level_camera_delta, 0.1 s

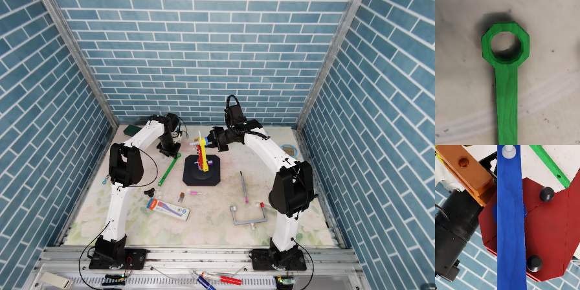R -45 619 535, -78 60 17, 24 54 -80, 14. L -227 800 609, 2 100 3, 93 -1 -36, 38. Camera 861, 1 76 65, 100 -1 0

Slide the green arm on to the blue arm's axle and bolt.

R500500500500500500486 L501522506499499501501
